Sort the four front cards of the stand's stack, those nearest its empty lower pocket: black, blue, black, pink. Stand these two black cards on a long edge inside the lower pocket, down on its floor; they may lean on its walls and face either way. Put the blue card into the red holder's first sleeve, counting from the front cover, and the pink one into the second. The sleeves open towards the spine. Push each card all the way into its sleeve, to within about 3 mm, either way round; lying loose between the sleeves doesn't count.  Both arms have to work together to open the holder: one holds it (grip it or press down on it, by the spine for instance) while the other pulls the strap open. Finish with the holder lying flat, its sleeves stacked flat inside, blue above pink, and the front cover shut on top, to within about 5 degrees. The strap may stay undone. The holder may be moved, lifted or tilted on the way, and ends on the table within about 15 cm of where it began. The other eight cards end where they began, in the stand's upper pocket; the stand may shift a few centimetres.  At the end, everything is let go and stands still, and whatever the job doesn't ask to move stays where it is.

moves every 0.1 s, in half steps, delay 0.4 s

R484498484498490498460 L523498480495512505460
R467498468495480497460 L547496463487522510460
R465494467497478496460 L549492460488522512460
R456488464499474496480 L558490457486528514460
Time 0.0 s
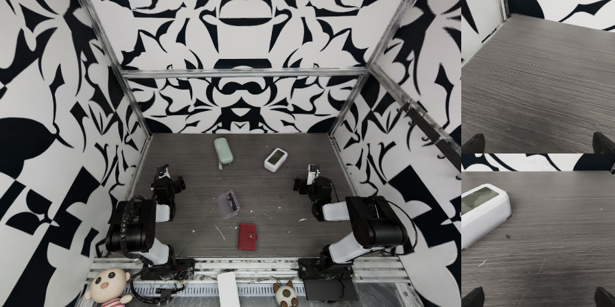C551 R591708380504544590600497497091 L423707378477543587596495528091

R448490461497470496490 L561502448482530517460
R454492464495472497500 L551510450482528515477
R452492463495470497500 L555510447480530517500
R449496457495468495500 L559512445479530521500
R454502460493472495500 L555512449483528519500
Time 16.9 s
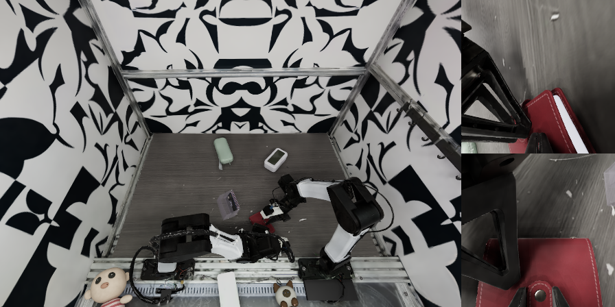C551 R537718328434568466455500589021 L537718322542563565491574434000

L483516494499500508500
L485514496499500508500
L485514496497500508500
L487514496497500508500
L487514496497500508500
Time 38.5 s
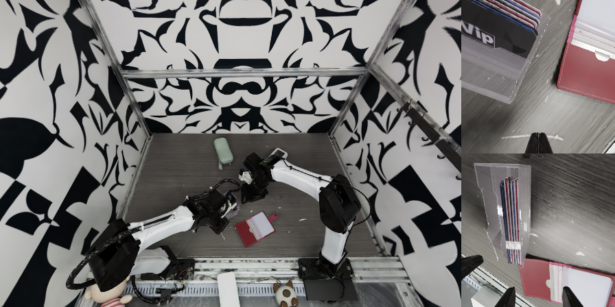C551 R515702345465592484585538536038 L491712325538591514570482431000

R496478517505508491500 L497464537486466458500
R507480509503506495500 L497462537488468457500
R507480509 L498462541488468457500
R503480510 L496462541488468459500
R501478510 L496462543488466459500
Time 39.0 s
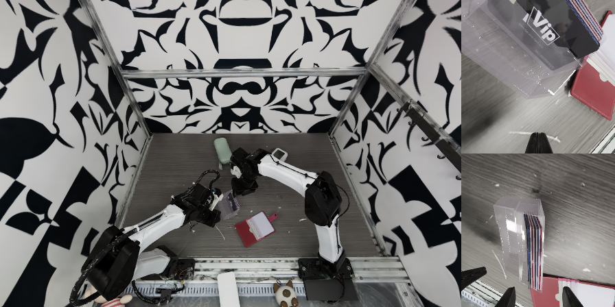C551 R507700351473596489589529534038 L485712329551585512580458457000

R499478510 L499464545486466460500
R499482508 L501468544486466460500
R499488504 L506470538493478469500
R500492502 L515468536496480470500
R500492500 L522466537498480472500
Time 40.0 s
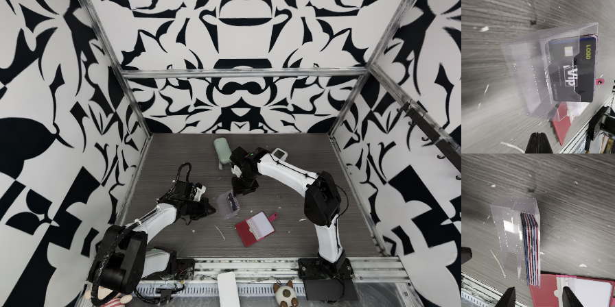C551 R508699352475596490591527532038 L481710338570569519569428507000

R500494500 L521470529503488481500
L518470526508494485500
L513470522510498488500
L511472519511500490500
L511472517511502492500
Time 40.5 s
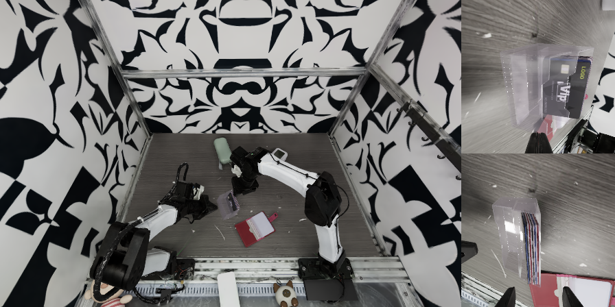C551 R508698352474596491591527532038 L483710341573564524560423522000

L510474515511504492500
L508476513511504494500
L508480511510504497500
L503484510508502499500
L503486510508502499500
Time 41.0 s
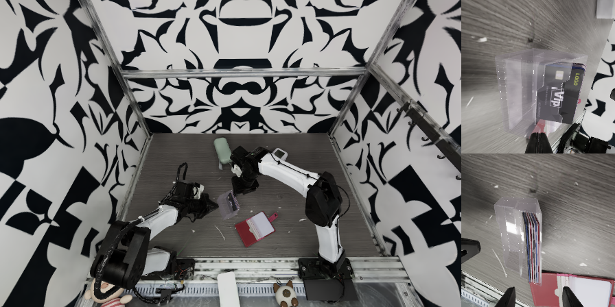C551 R508698352474596491591527532038 L484709342574562526556421525000

L501486510506502499500
L501488508
L501494504
hold
L498502498
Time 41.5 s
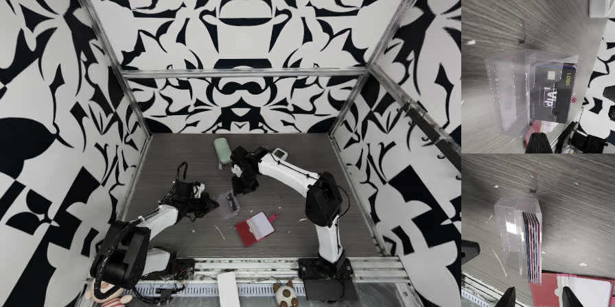C551 R508698352474596491591527532038 L485708343576559527555420522000

L498504498
L498504498
L497504496
L499504496
L499504496
L499504496
L498504498
L498504498
L500504498
L499502496
hold
R494514501501500496500 L515514504
R490522501501500494500 L528522510
R488526502503500492500 L530526512
R486534504503500492500 L525528517502498500500
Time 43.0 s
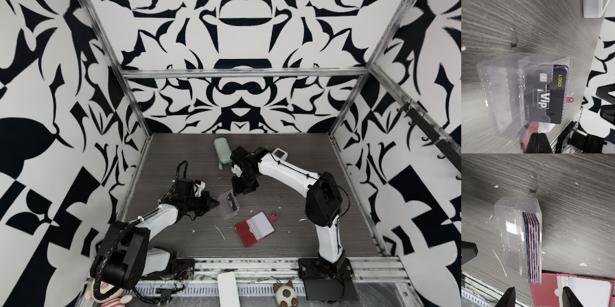C551 R508698352474596491591527532039 L485706344576559527555419520000

R482538503502498490500 L519522519
R482538505503498492500 L519524517
R483534507503500492500 L516522514
R485524508503500493500 L510514513
R487518508 L504516512
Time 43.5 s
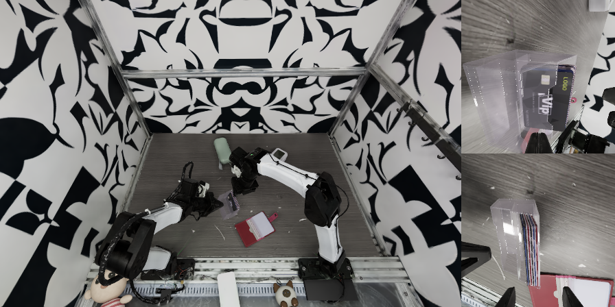C551 R508699352476597492591525532039 L490710344577559524555419520000

R489514508 L499518508
R491514505 L497526505
R490514503 L496528503
R492514501 L497522505
R496508501 L497514507
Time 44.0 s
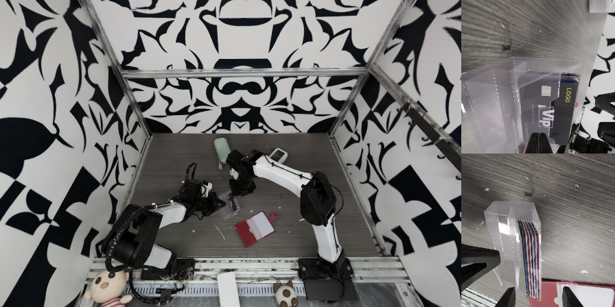C551 R506703352479597492592522532039 L492712346578558525555418519000

L497508507
L499508504
L498510502
L496510503
L496510503
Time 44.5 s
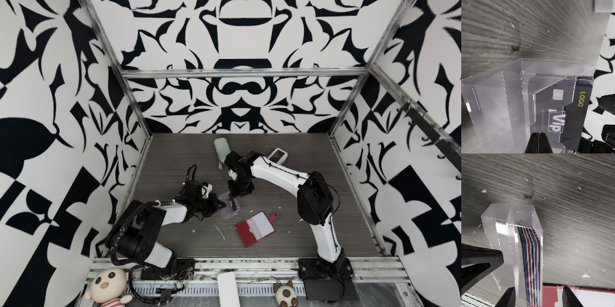C551 R505705352481598492592521533039 L492715346578558525555419519000

L498506502
hold
hold
hold
hold
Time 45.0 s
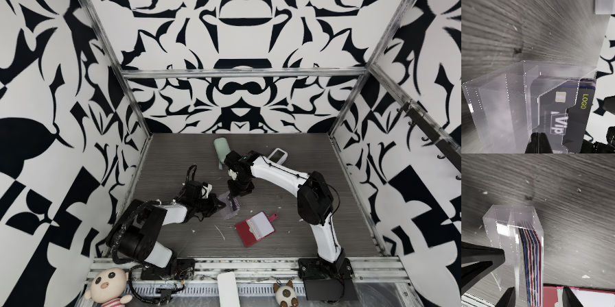C551 R505704352481598493592521533039 L492715346577558526555419519000

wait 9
R498512498
R496520499
R495528497
R497528494
R499530492
R497530490
R498532488
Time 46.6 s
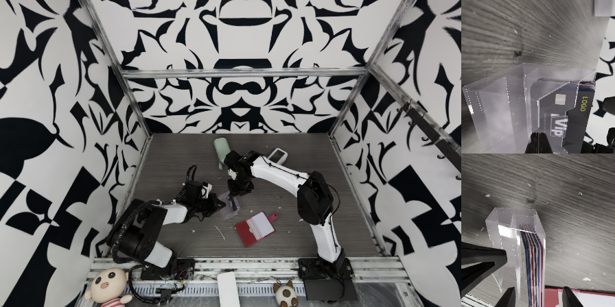C551 R504705353479598494592521533039 L492715347577558527555419519000

R498534488
R499534490
R499528492
R501520492
R502516490
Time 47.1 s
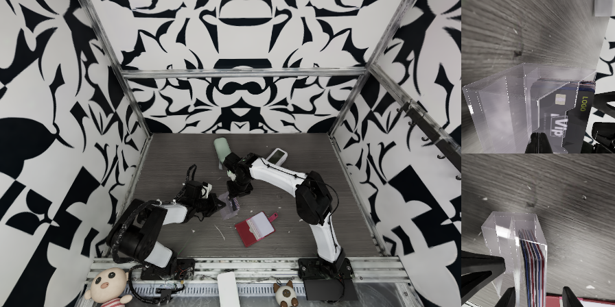C551 R504708353479598494592522533039 L492715347577558527555419519000

R502514490
R504514489
R504514489
R503512492
R501508494
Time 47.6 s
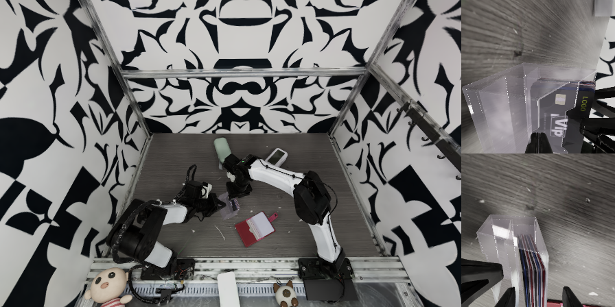C551 R503710353479598494592522533039 L492715347577558527555419519000

R502504498
hold
hold
hold
R504502501500500500484
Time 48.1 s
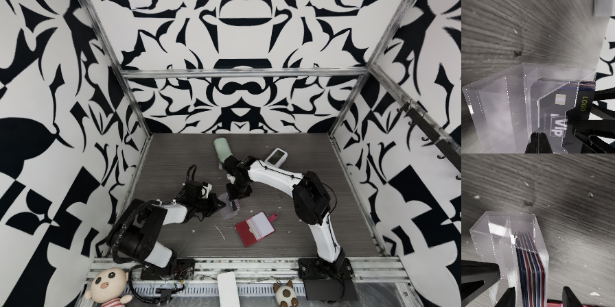C551 R503711352480598493592521533039 L492715347577558527555419519000

R507504503500500500484
R507504503500500500491
R510504502
R510502502
R510502502
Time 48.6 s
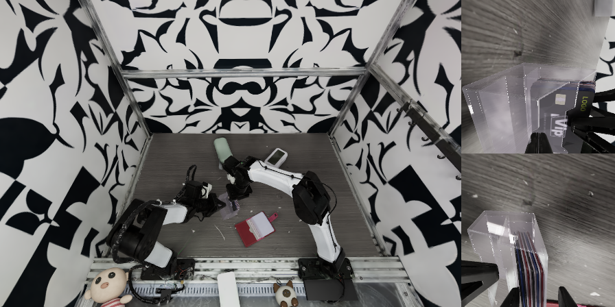C551 R503711351480598493592521533028 L492715347577558527555419519000

R510502502
R510502502
R510500502
R510502501
R508500503
R508500503
R508500503
R508500503
R508500503
R507500503
R507500503
R504498501
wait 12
R500498500
R498498498
hold
R496498499
R496498499
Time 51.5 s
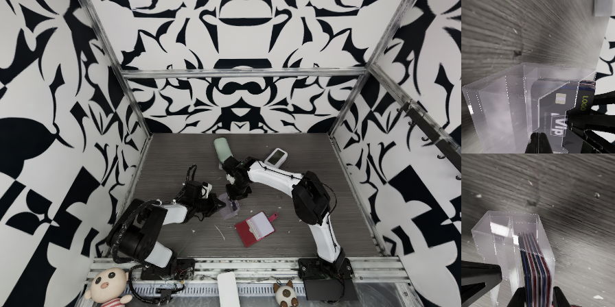C551 R503712351479598492592522533023 L492715347577558527555418519000

R496498499
R496498499
R494498499
R494500499
R494500499
R494500499
R494500499
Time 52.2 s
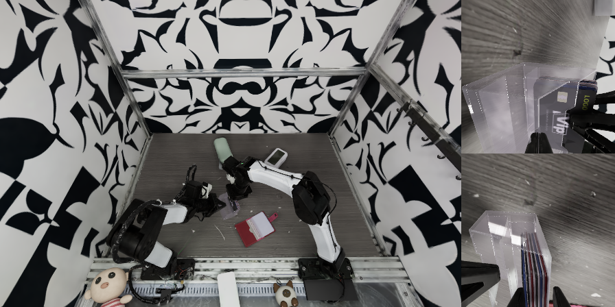C551 R503712351480598493592521533023 L492715346577558527555418519000

R494500499
R494502499
R494500499
R494502499
R494500499
R494500499
R496500499
R494500499
R496500501
R496500501
R496500501
R496500501
R496502501
R496500501
R496500501
R496502499
R496500499
hold
R500498498
R502492500
R504488499
R504484501
R504478501
R507476503
R507478503
R504482501
R504482501
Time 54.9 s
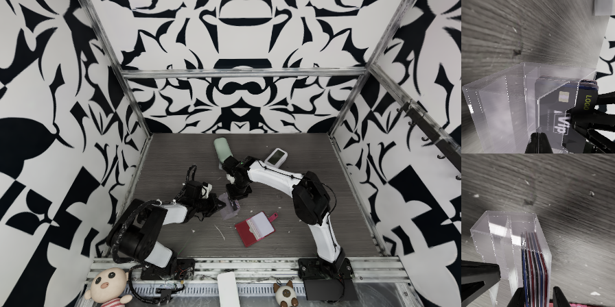C551 R503711351481598493592520533023 L492715346577558527555418519000

R504484501
R504484501
R504484501
R504484501
R504484501
R502486500
R502488500
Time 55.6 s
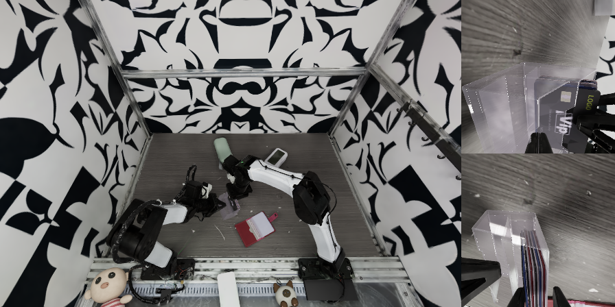C551 R503710351481598493592520533023 L492715346577558527555418519000

R502488500
R502490500
R500492502
hold
hold
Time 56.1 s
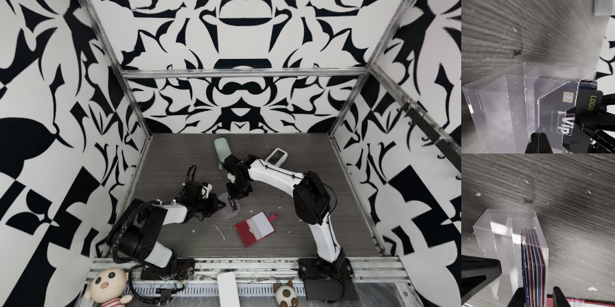C551 R504709351481598492592521533023 L492715346577558527555418519000

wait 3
R502500502 L498504498
R505500503 L498506498
R507498503 L496510499
R509496505 L495512497
R511494504 L497512496
R513492504 L495510497
R510494502 L495510497
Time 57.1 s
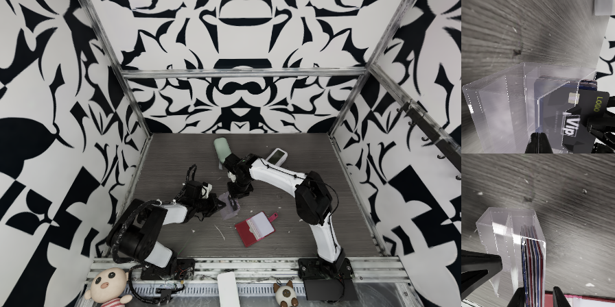C551 R504708352480598492592521533023 L492715346577558527555418519000

R510498501 L493510497
R506500499 L493510497
R506502497 L493510497
R506502497 L493510497
R506502497 L493510497
